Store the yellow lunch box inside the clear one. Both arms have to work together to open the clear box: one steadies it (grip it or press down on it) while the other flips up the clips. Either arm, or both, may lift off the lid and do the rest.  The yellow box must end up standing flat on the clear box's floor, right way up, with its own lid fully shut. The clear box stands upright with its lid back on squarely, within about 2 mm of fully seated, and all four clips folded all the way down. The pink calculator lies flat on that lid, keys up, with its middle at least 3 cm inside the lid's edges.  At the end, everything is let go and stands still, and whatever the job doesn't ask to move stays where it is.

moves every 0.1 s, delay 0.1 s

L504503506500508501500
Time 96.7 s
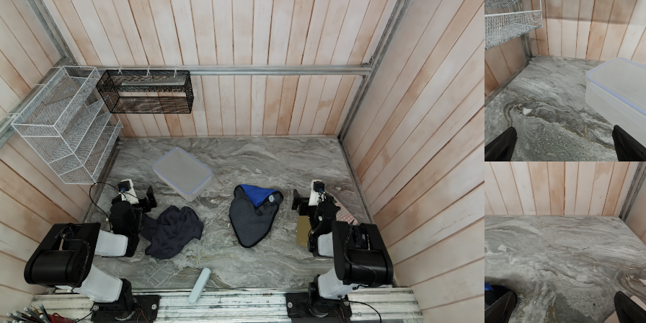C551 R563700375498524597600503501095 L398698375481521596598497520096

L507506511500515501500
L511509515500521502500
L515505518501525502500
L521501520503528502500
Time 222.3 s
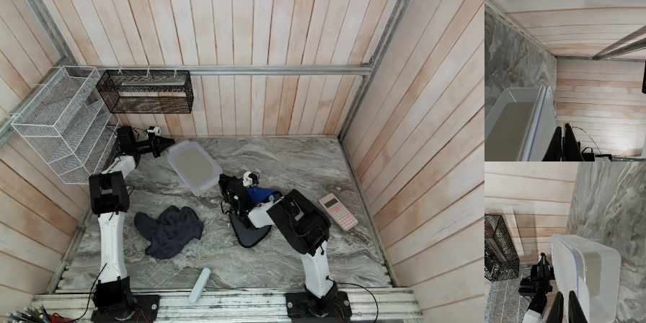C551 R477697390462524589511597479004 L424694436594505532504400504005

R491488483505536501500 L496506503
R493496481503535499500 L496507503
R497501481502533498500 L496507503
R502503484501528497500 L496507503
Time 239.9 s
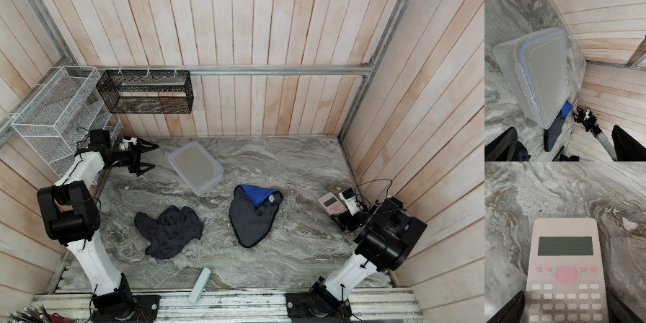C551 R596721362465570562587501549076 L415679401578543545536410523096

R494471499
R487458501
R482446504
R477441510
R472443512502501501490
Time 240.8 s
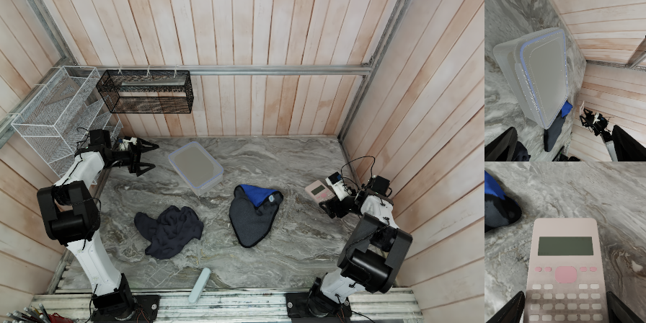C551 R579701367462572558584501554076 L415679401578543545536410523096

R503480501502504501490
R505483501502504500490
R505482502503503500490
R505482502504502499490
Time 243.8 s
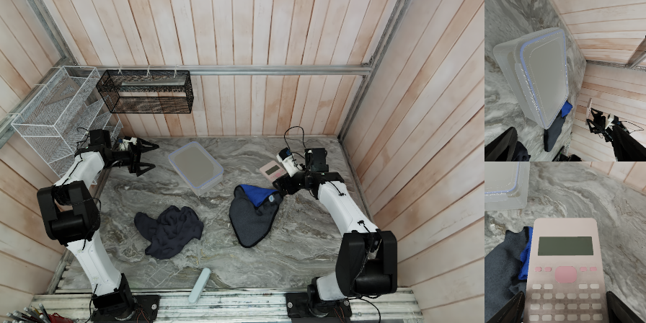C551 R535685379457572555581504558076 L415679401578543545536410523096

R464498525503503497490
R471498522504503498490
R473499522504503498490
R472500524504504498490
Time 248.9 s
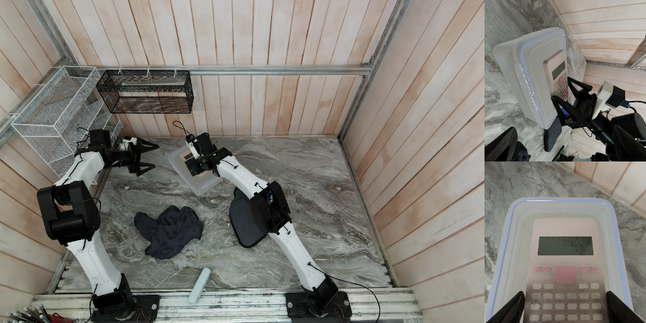C551 R451699410455571554577500563076 L415679401578543545536410523096

R502502499
R502503498
R502502498
R502502498
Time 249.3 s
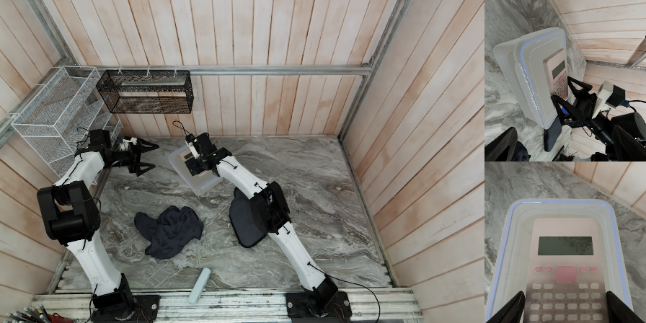C551 R451699410455571554577500563076 L415679401578543545536410523096

R502502498
R502502499
R501503499
R502503499499500500517
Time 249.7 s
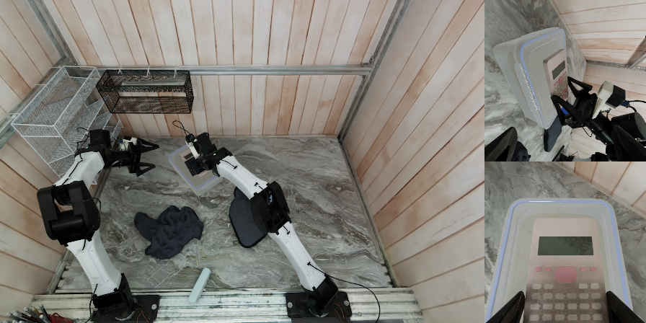C551 R451699410456572554577500563076 L415679401578543545536410523096

R501503499500500500517
R501503499500500500516
hold
R500497501
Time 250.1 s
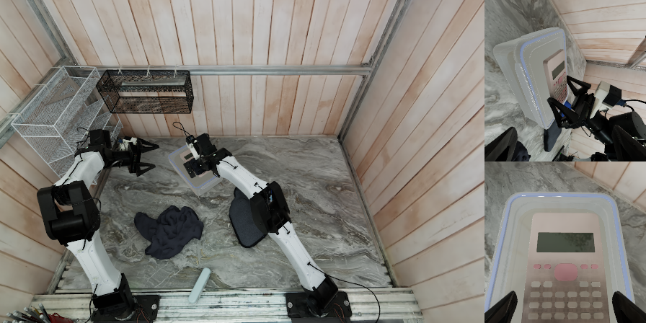C551 R452700410456573553577500564092 L415679401578543545536410523096

R500496501
R500496500
R508481493499500500500
R516466486498499499500
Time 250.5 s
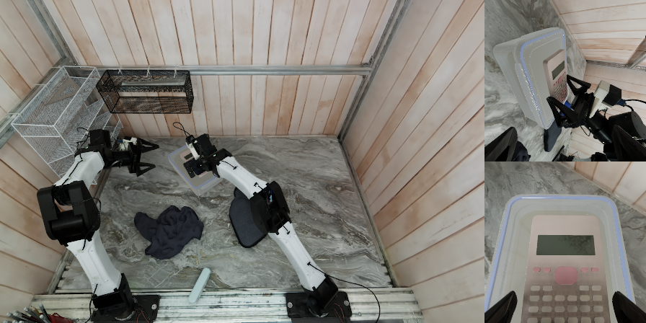C551 R451700410456572554577500564092 L415679401578543545536410523096

R528459485499497500500
R535453489501495503500
R535453494503494505500
R537457501505493506500
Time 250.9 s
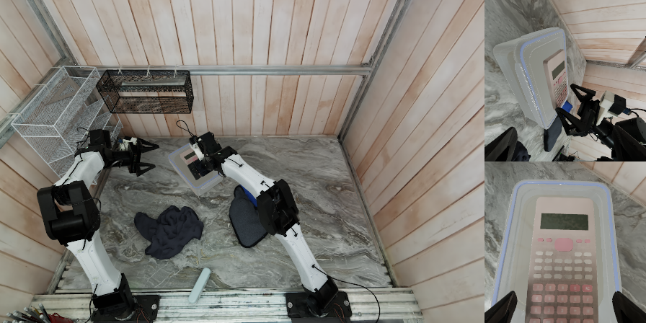C551 R459695404457576549576500566092 L415679401578543545536410523096

R536465501506492506500
R535470496505489506500
R521472497505491506500
R521469497506490507500
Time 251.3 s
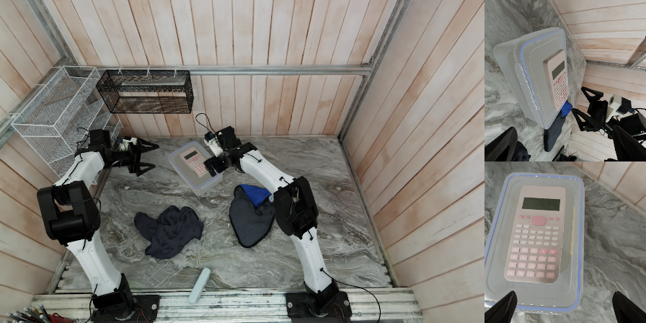C551 R474690404454575547573501569092 L415679401578543545536410523096

R524468496507489506500
R529470494506489506500
R521470497506491506500
R517471499506492506500
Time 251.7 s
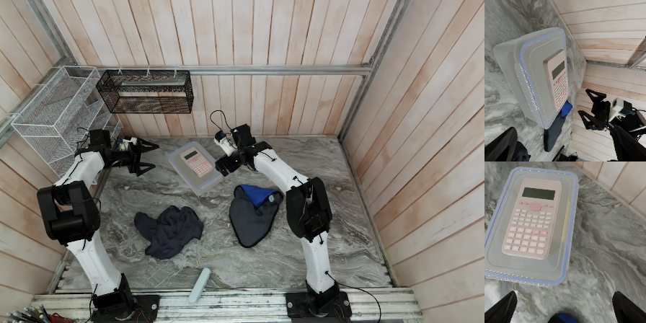C551 R483687402449573545568502574092 L415679401578543545536410523096

R512475497505492505500
R512479495504492504500
R510479495504492504500
R511479496503494504500
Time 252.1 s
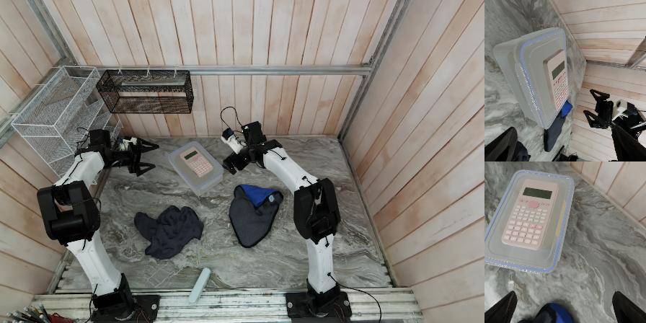C551 R489684402445571544564501577092 L415679401578543545536410523096

R510480496503495504500
R508483494502495503500
R507484493501495503500
R507484494501495503500
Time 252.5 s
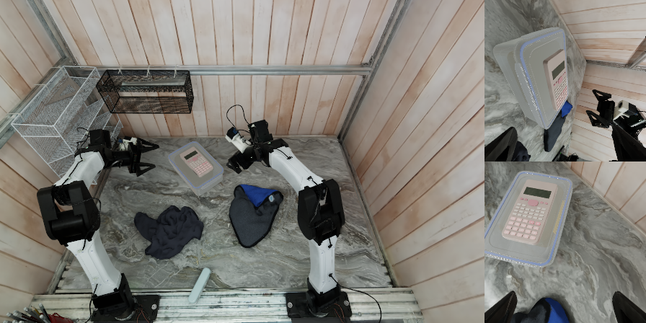C551 R492682402443570544561500579092 L415679401578543545536410523096

R507484494501496503500
R505484495501497503500
R502484495501497503500
R500485495501498503500
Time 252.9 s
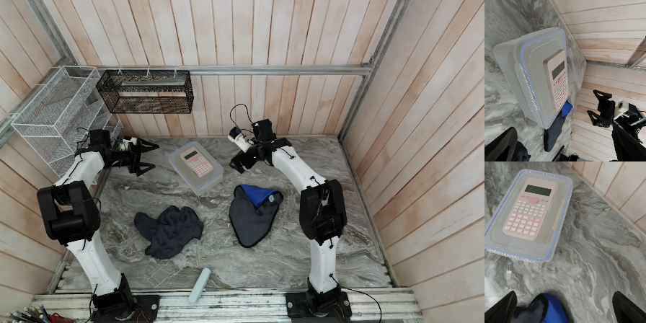C551 R494682402442570542560500580092 L415679401578543545536410523096

R500485496501498503500
R500485496501498503500
R500485496501498503500
R500486497502499503500
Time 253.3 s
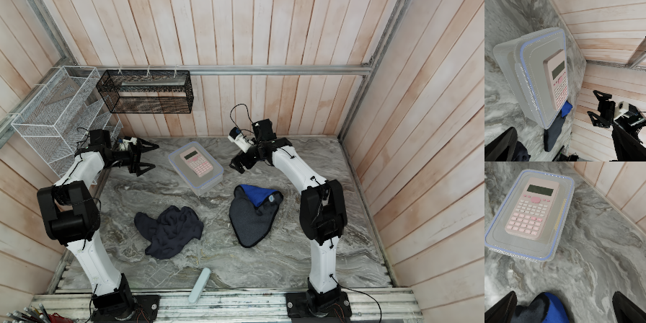C551 R494681401442570541559501581092 L415679401578543545536410523096

R500489499
R500494500
hold
R500503502
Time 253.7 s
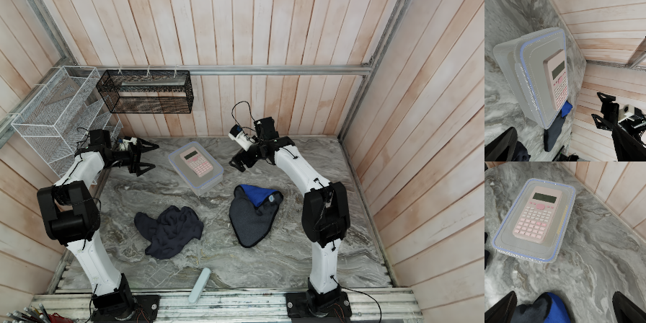C551 R495677400440568542558501581092 L415679401578543545536410523096

R500503502
R500503502
R499503502
R500503501
R500503501
R500504501
R500502501
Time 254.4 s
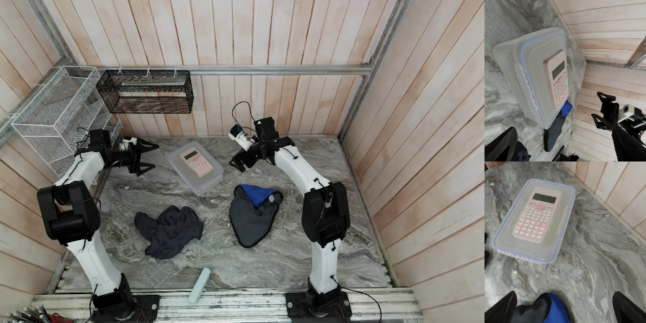C551 R495677400439567542558501581092 L415679401578543545536410523096

R500502501
R500503501
R500503500
R500503500
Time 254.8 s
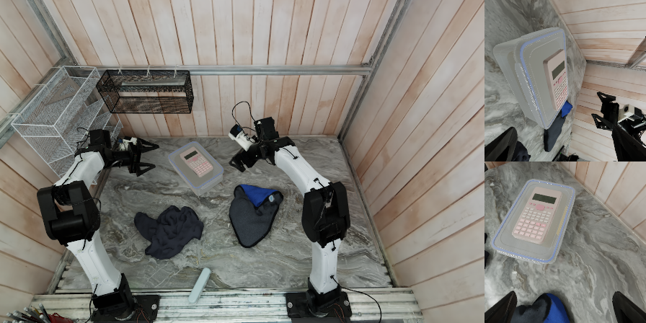C551 R494677401439567543558501581092 L415679401578543545536410523096

R500503500
R500502500
hold
hold
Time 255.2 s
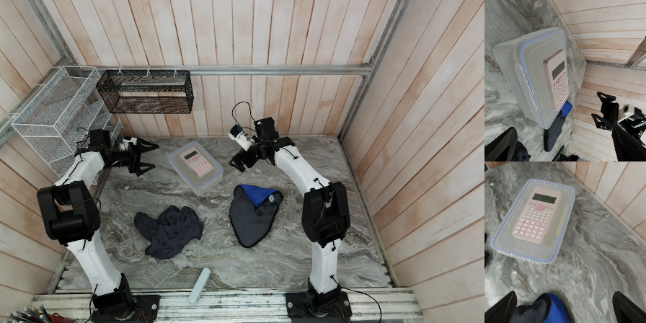C551 R495677401439567543558501581092 L415679401578543545536410523096

hold
hold
hold
hold
